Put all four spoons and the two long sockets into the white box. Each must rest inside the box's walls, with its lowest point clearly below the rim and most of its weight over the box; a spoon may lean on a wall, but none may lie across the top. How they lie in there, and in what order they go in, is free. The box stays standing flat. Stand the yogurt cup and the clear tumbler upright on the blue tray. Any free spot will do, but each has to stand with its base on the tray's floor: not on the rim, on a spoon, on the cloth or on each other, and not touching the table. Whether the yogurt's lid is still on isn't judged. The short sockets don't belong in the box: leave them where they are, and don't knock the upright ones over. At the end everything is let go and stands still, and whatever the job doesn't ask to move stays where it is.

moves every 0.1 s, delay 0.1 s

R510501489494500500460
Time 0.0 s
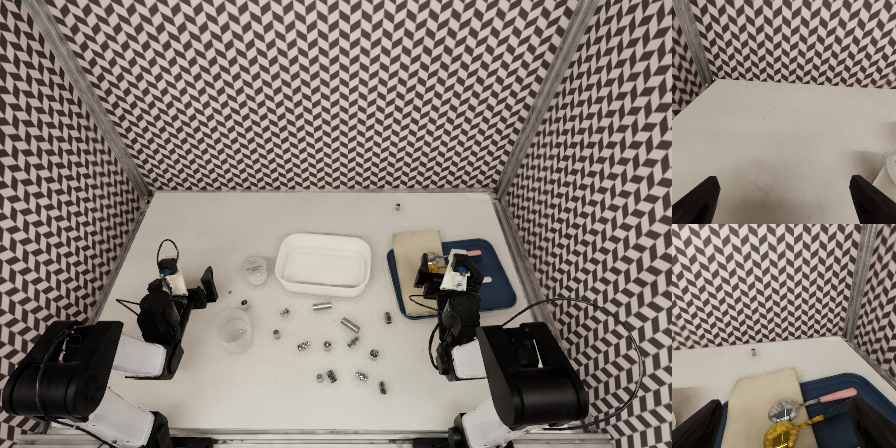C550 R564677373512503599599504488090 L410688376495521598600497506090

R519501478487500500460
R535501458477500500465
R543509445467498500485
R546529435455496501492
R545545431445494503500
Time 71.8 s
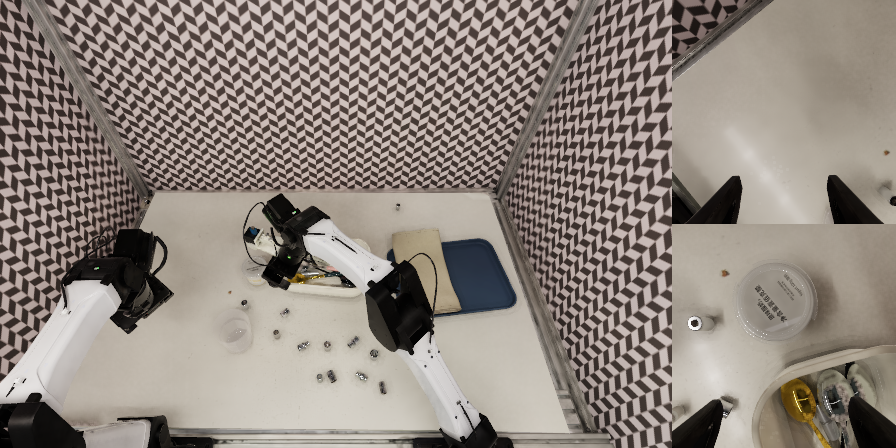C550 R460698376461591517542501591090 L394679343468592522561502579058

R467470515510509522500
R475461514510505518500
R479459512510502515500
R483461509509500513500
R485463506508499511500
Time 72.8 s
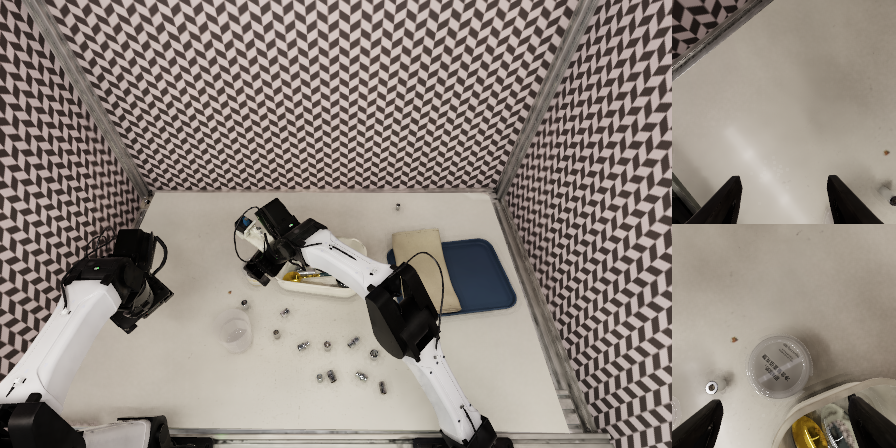C550 R452688382445578531550500587090 L394679343468592522561502579058

R501513496497500497500
R502513497497500497500
R503512498498500497500
R503512498498500497500
R503512499498500497500
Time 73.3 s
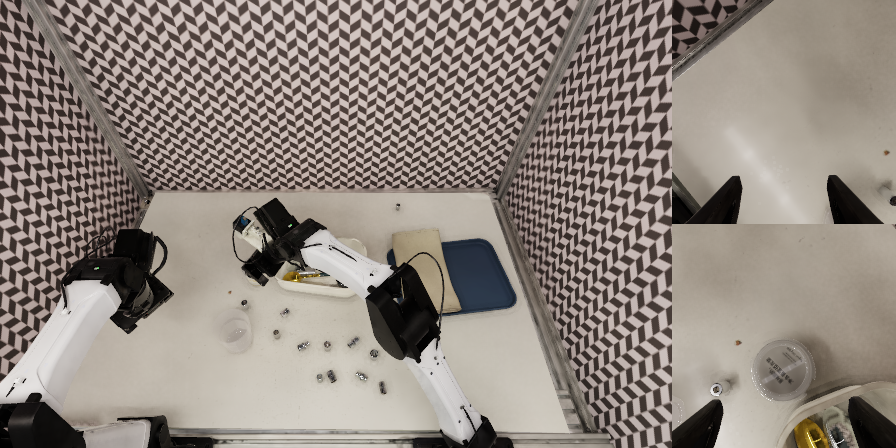C550 R452688381445578531549500587090 L394679343468592522561502579058

R502510499
R502509500
R501507501
R500504501
hold
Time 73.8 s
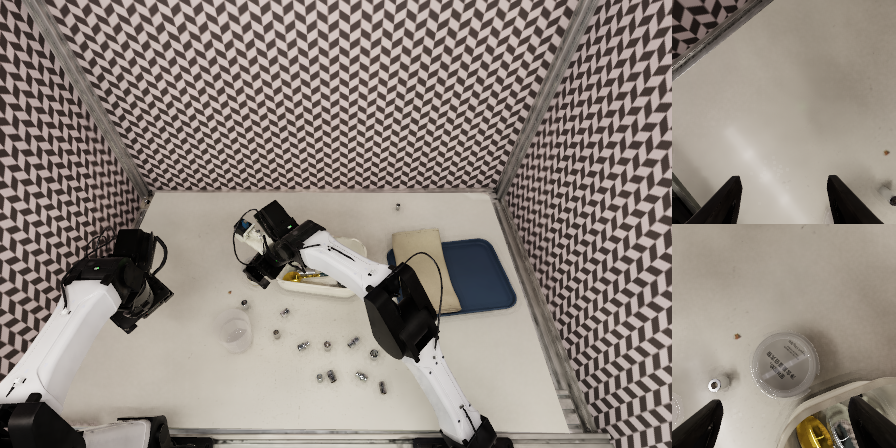C550 R453691380447580529549501587090 L394679343468592522561502579058

R500498502
R500497502
R500497502
R500498502
R500498502
R496502503501494502500
R493507505501488502500
R489513507501480504500
R487517508501474505500
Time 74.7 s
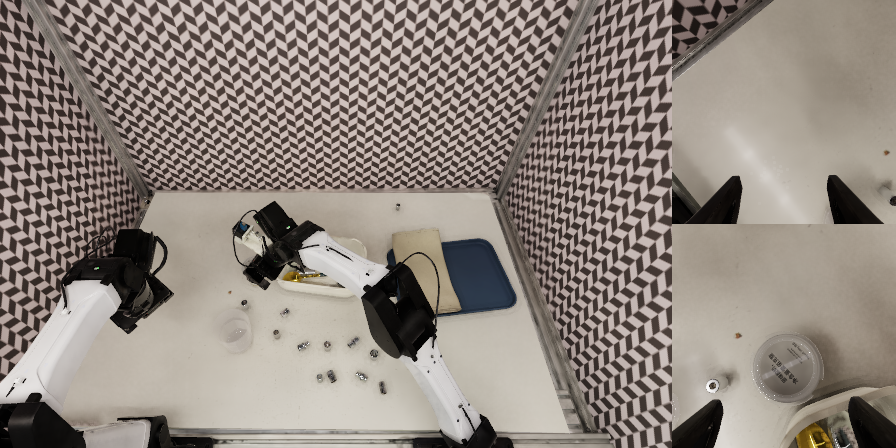C550 R450693381445579525541500591090 L394679343468592522561502579058

R487520506500479504500
R485520504499484503500
R482519499499490502500
R480518498499494502500
R486512495498496501500
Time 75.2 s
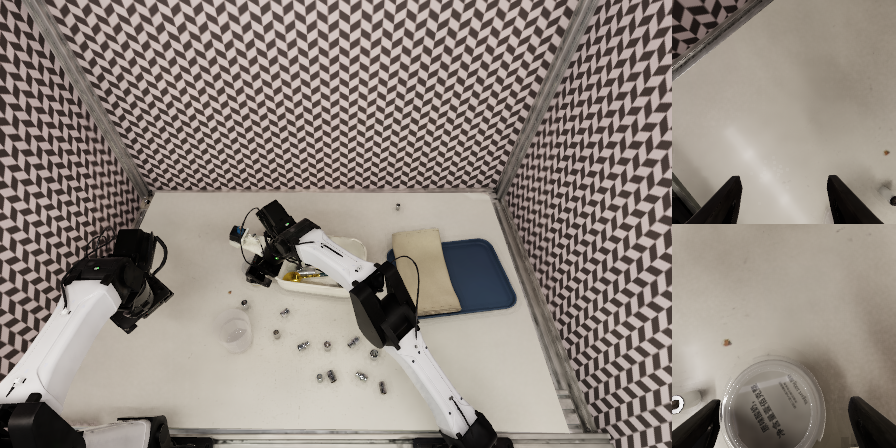C550 R445702386439577518526499597090 L394679343468592522561502579058

R491509493497497501500
R497505493497498501500
R500503494496499500500
R500504494496499500500
R500503494496499501500
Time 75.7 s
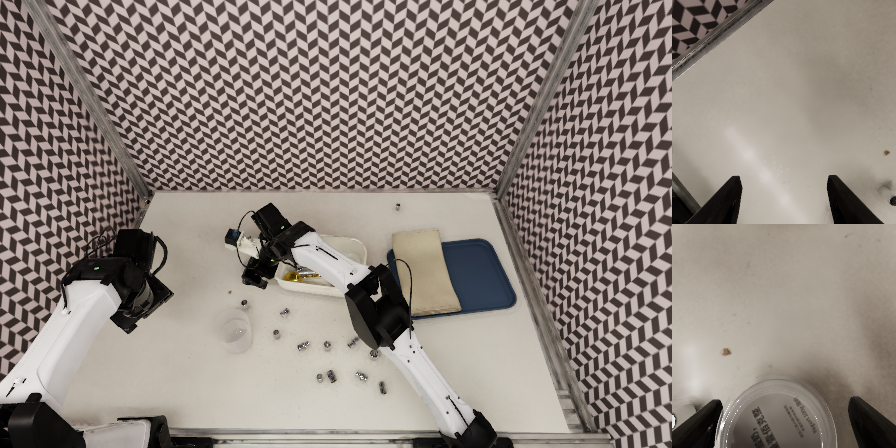C550 R443703386438577517524498597090 L394679343468592522561502579058

R500504495497499500470
R500504496497499500470
R501504498498500500484
R501504498498500500491
R501504498499500500491
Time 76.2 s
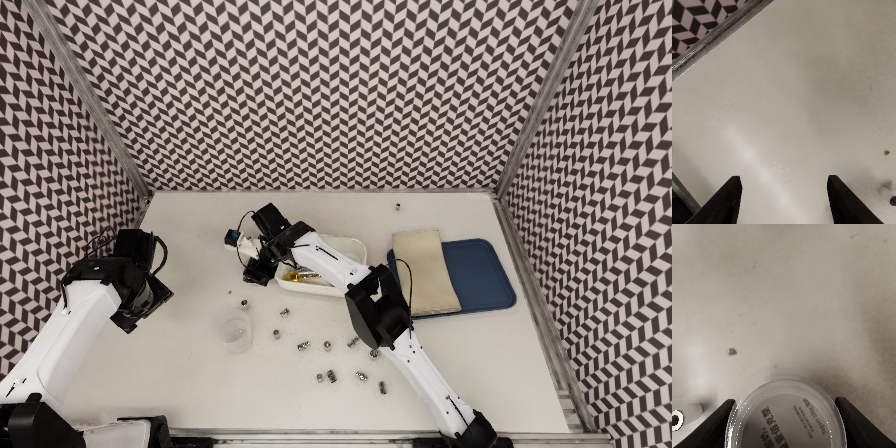C550 R443703385438577515523500597069 L394679343468592522561502579058

R501504499499500499491
R501504499
R501503499
R497494499
R494484500
R494484500
R496485499
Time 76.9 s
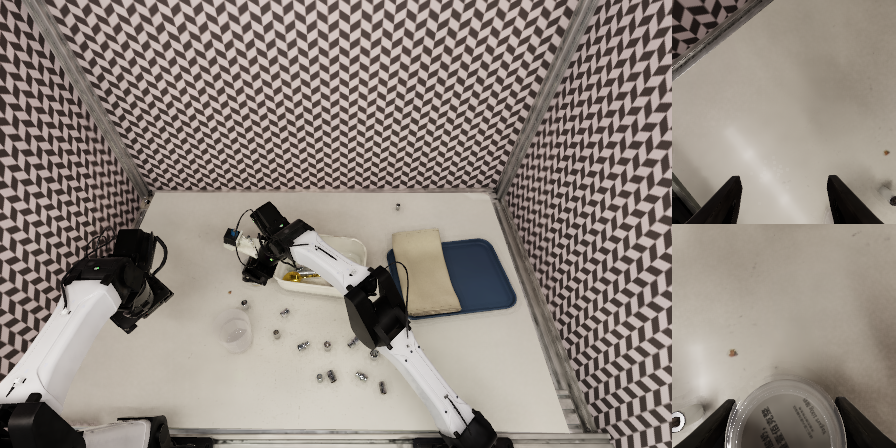C550 R442703385438578513523502597069 L394679343468592522561502579058

R497485497
R496485499
R496485499
R496485499502500502490
R496485501503500502490
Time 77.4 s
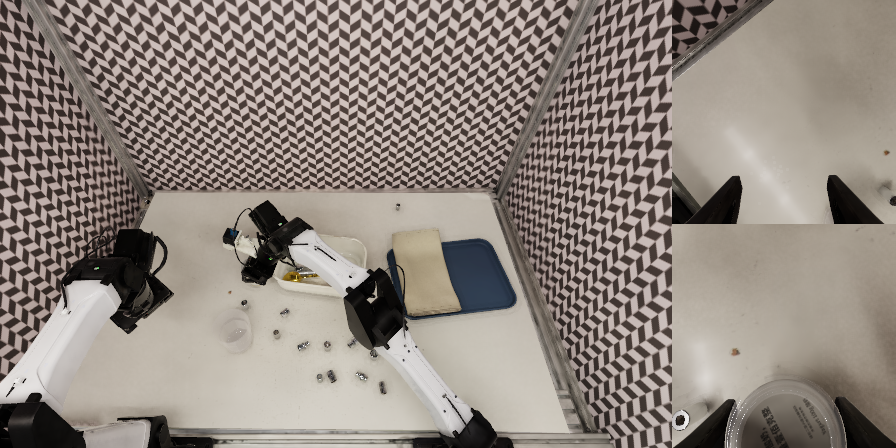C550 R442703384440579512523503597069 L394679343468592522561502579058

R496486502503500502490
R497486502503500502490
R497486504504500503490
R498488505504500503490
R499488506504501503490
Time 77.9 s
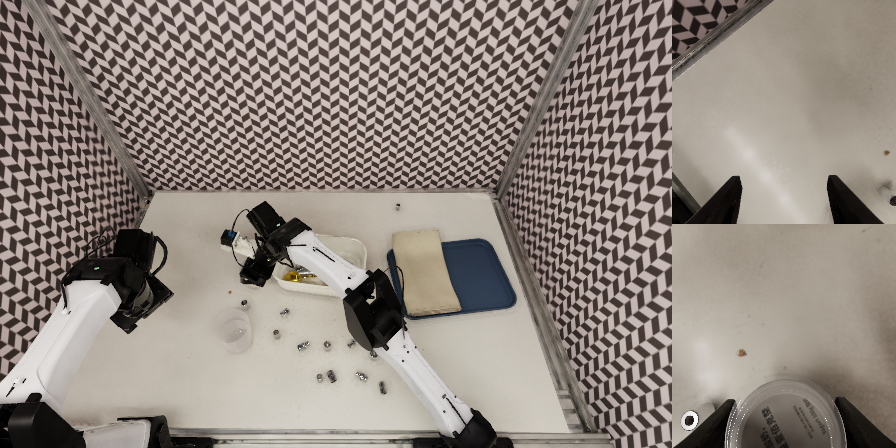C550 R441703383439579511523504597069 L394679343468592522561502579058

R500488505503501502490
R500487505503501502490
R500488504
R500490504
R501495502
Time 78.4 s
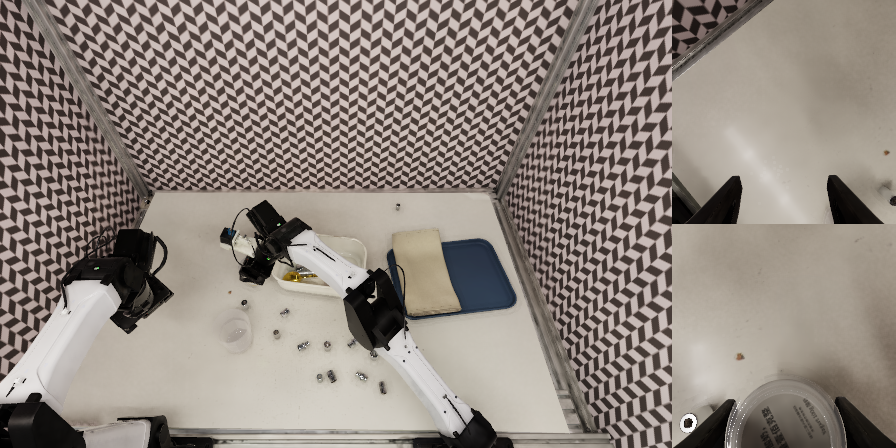C550 R441700384438577514523501597069 L394679343468592522561502579058

R501501501
R502505500
R502506500
R501506499
R501506499
R501506499
R501506499
R501506499
R496492499501500502490
R491479500504500505490
R490453501507500509490
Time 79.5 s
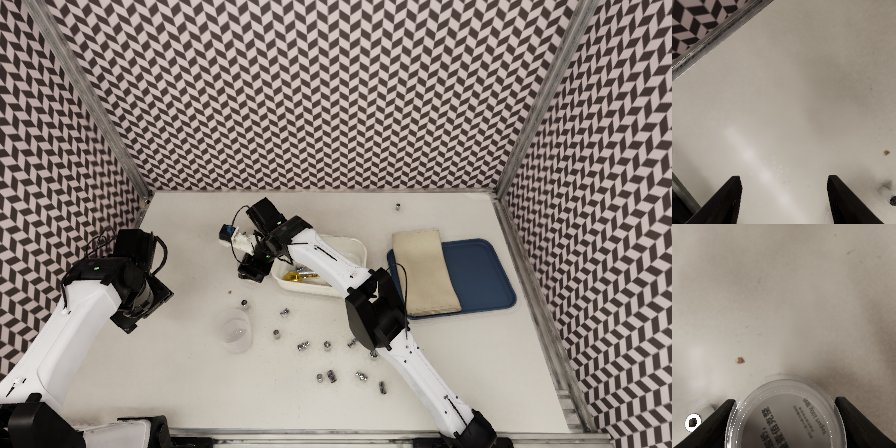C550 R440698385437576515524501597069 L394679343468592522561502579058

R490427502510499512490
R501407502511502512490
R513396503510504512490
R542418504506511507490
R566450506500517502490
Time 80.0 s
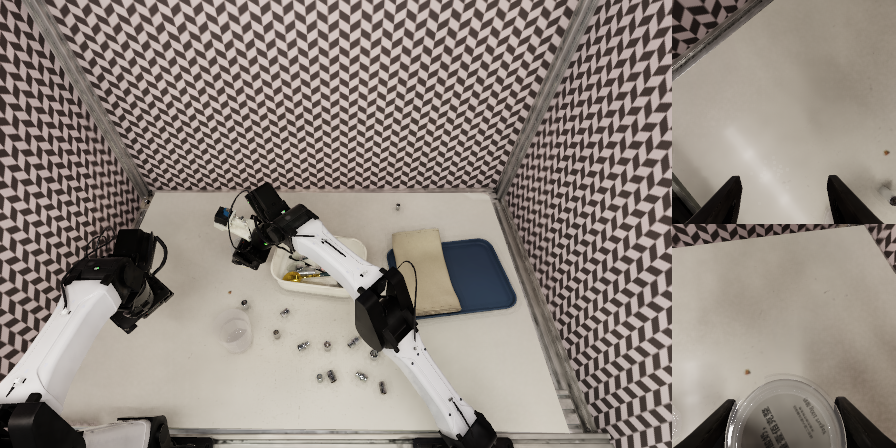C550 R442673384430568523527495596069 L394679343468592522561502579058

R586483512496522497490
R587494521497525497490
R583497520497525498490
R580493516498524498490
R578487514499523499490
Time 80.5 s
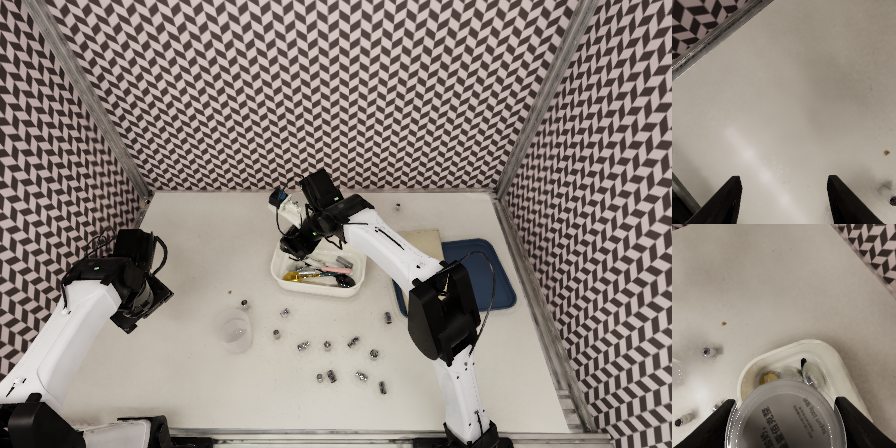C550 R476672386444576533552501585069 L394679343468592522561502579058

R580484514499522499490
R582486514500523499490
R583491512501523499490
R584496508500522499490
R583496509501522500490
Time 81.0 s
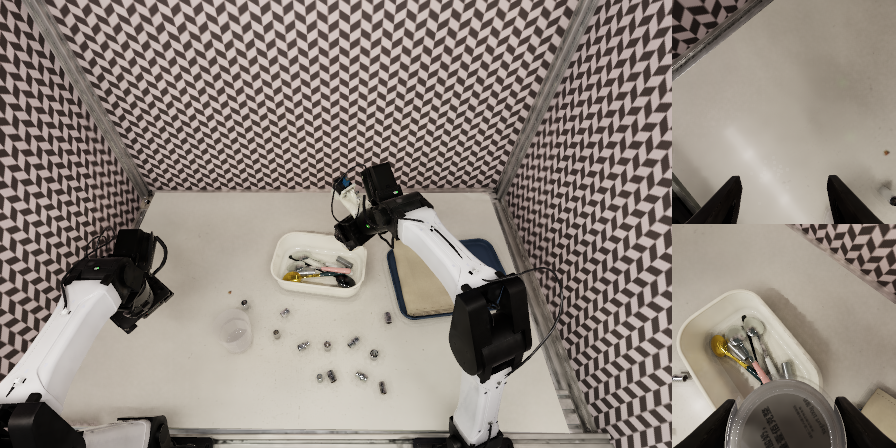C550 R511670390459578546576502565069 L394679343468592522561502579058

R582494511503522501490
R582494512504522501490
R581493511504521500490
R581493512504521500490
R582493512503521499490
